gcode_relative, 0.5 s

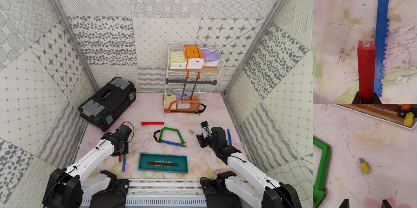R 273 -230 98, 71 22 -67, 32 -95 2, 39. L 173 272 78, 18 15 -97, 17 -98 -13, 14. Camera -119 62 894, 63 -1 -78, 0 -100 1

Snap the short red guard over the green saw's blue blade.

T1 G91 G1 X0.0 Y0.0 Z0.0 A0.0 B0.0 C0.0 S39.9
T2 G91 G1 X8.6 Y-57.6 Z6.9 A6.9 B-1.4 C-19.2 S0.0
